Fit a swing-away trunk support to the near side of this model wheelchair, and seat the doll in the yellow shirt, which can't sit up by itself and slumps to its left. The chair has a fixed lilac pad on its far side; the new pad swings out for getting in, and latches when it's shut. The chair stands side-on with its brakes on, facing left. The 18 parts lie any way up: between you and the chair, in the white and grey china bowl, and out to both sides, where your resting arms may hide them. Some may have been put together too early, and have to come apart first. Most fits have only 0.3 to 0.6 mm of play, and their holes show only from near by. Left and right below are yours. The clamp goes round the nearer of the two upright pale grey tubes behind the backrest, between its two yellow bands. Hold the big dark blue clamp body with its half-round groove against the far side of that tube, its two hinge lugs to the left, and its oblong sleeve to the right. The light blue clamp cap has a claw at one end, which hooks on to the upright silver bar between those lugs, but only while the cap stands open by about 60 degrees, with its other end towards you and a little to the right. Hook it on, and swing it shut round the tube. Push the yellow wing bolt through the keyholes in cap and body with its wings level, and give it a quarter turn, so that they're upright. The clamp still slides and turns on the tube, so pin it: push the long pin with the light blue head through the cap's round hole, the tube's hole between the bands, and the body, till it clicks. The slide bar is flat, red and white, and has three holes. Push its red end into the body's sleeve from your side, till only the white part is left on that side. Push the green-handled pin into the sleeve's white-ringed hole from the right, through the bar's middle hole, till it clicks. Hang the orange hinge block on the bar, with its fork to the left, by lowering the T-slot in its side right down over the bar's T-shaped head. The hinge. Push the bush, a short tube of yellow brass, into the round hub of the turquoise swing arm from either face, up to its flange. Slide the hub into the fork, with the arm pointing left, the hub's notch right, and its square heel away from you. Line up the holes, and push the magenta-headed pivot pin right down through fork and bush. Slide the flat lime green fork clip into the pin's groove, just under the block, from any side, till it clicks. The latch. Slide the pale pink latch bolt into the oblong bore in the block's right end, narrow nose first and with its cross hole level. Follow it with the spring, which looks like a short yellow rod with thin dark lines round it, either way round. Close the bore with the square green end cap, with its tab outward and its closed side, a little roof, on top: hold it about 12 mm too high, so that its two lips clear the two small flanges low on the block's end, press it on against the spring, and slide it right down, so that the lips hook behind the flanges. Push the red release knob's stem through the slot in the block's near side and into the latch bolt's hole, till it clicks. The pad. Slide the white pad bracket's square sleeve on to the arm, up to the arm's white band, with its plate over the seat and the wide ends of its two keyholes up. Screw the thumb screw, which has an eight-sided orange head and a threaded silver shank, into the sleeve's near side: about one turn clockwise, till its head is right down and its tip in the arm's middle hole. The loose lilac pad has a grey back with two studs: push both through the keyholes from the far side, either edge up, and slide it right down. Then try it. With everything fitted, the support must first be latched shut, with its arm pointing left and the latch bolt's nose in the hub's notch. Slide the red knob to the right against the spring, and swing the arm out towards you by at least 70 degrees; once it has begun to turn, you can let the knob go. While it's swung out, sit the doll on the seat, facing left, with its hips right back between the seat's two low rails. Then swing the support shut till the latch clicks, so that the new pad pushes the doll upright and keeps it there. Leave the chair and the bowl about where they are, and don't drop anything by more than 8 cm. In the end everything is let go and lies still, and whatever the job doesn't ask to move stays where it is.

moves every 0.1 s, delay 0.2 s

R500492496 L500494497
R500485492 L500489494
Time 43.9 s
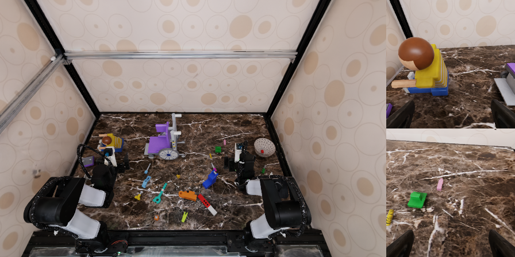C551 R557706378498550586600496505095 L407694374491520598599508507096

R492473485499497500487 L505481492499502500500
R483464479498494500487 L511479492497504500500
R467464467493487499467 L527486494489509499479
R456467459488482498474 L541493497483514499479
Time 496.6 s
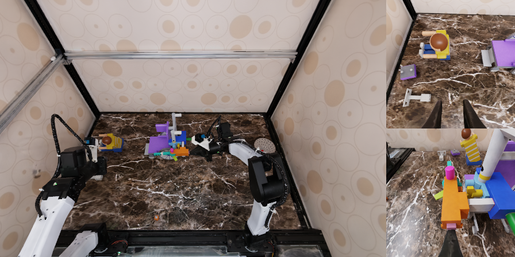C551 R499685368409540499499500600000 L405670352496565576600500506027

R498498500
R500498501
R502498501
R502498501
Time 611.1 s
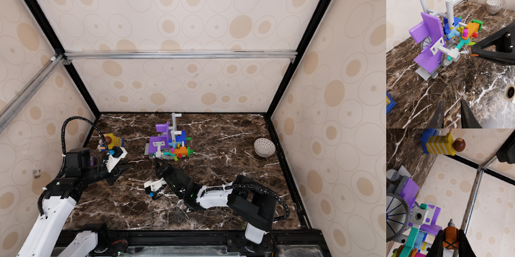C551 R460676353444509582462409484019 L432668345553556564574506433021

R513519497507537498500 L439506516492448496500
R516519495505533498500 L446504514494455498500
R515518494504529499500 L451502512495460500500
R513513503503521499500 L460497509498468501500
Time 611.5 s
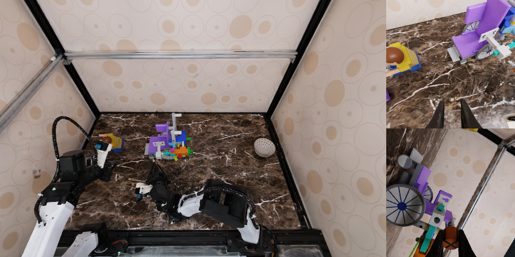C551 R459682351475505597454412492019 L416670349521562575597498475021

R510509512502513499500 L467494508499474502500
R508506513501508498500 L477493506501482502500
R504504510500504499500 L484493505502488501500
R503507507500503498500 L489494504502492501500
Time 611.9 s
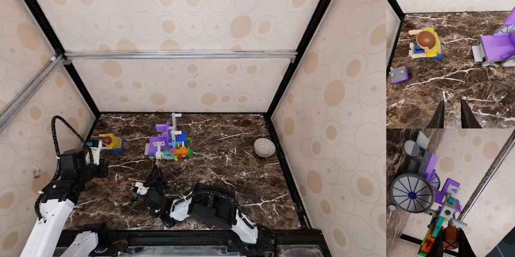C551 R461684351489502599454411497019 L408671350503566575600498497021

R501509505499501497500 L492494504502494501500
R501509504 L494493504502496501500
R501509504 L494493504502496501500
R500509504 L496494504502497501500
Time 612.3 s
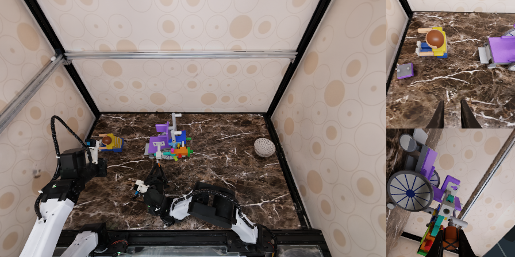C551 R462683352491501600454411497019 L406670350498566575600499504021

R500507503 L497496503
R499505501 L498497502
R499502500 L500497502
L501497502
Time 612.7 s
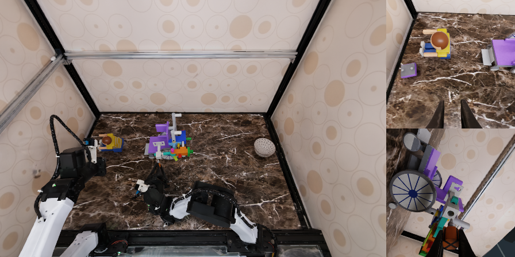C551 R462685353492502600452412498019 L405670351495565575600500507021

L501497502
L501498501
hold
hold
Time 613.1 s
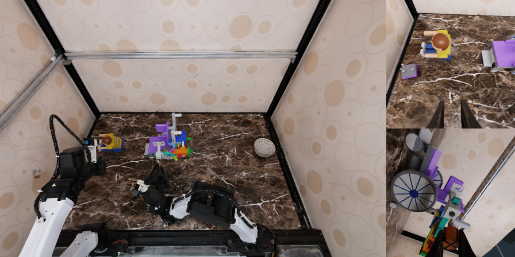C551 R462686353492503600452412499019 L405669351495565576600500507021

hold
R501500502
R502500505500500501500
R502500506
R502500507
R500500506
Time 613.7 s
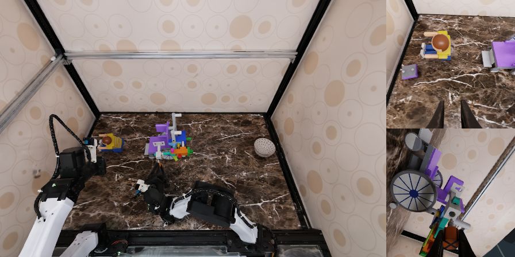C551 R463686354493503600452412499019 L405669351495564576600500507021

R499500506
R498500506
R499500504
R499500502
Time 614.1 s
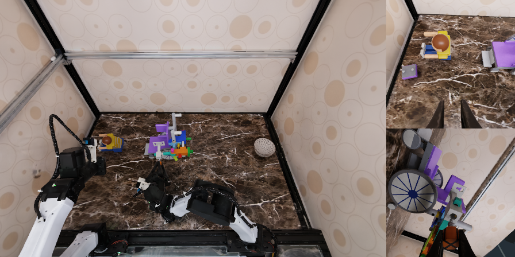C551 R463686356493503600453412499019 L405669351495564576600500507021

hold
hold
R498500500500499501500
R496500499500498502500
R497499500
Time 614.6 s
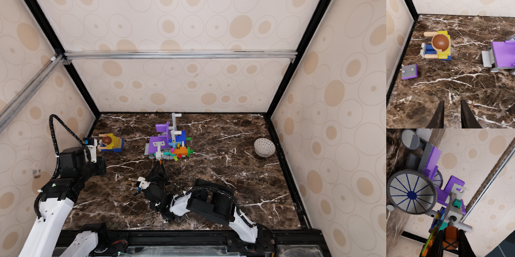C551 R463686356493503600453412499019 L405669351495564576600500507021

R498499502
R499499503
R500499504
R500500503
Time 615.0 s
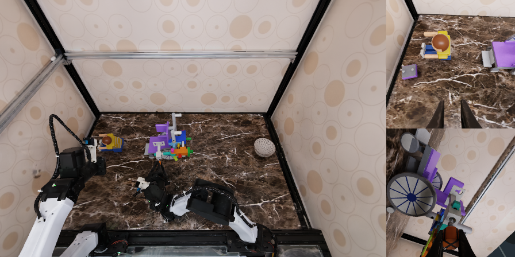C551 R462686356491503600454411498019 L405669351495564576600500507021

R499500503
hold
hold
hold
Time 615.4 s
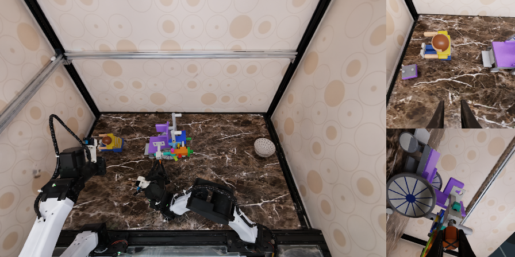C551 R462686357491503600454411498019 L405669351495564576600500507021

hold
hold
R500500499
R499500498500501501500
R499500499
R500500501
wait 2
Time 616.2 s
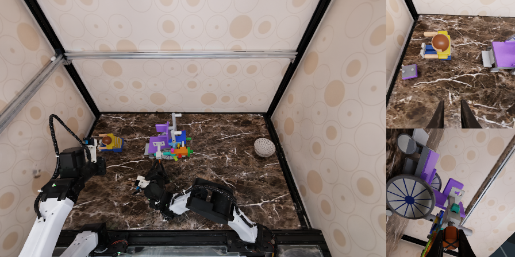C551 R461686358491502600455411498019 L405669351495564576600500507021

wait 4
R501500499498501519500
R501500501497501538500
R500500503495502553500
R500499504495502562500
R500499505495502566500
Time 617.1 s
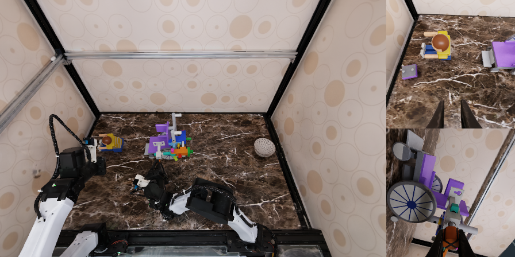C551 R461686358491503600473404500019 L405669351495564576600500507021

R500500505495502568500
R500500505495501569500
R500499505495501571500
R500498505495501571500
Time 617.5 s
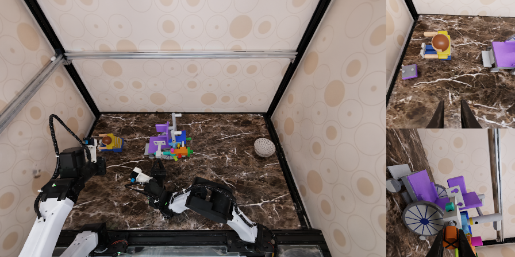C551 R461686359492503600533406505019 L405669351495564576600500507021

R499498505495501571500
R499499505495501571500
R499500506494501571500
R500500506494501571500
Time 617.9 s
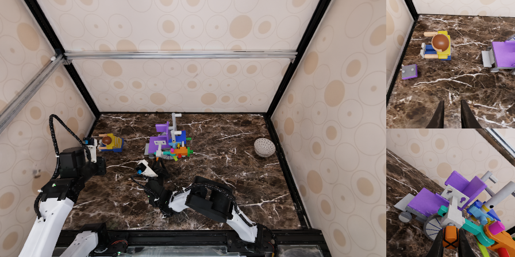C551 R461686361492502600584447508019 L405669351495564576600500507021

R500500506494501570500
R500500505495501570500
R501500506495501569500
R501501507495501569500
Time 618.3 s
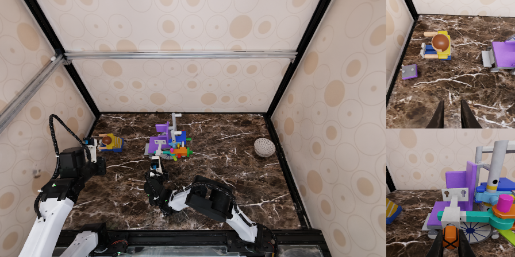C551 R461686362491502600599512508019 L405669351495564576600500507021

R502501506494501570500
R502501506494501570500
R502501505494502570500
R502501504494502569500
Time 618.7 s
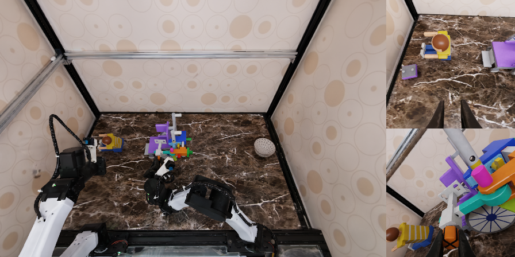C551 R460685362491502600564577504019 L405669351495564576600500507021

R502502503494501569500
R502503503494501568500
R502503502494501568500
R500500500500500500500
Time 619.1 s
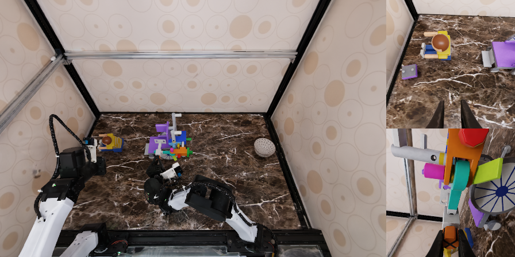C551 R460685363492501600502600499019 L405669351495564576600500507021

R500500500500500500500
R500500500501500493500
hold
hold
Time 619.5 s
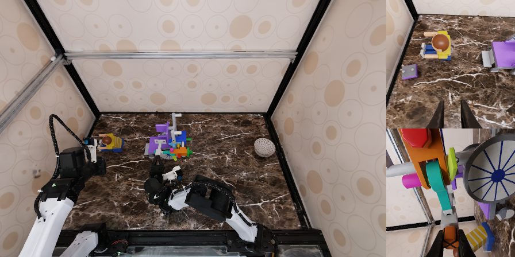C551 R460685363492501600484599498019 L405669351495564576600500507021

R500500500500500499514
R500500500500500499514
R500500500500500499510
hold
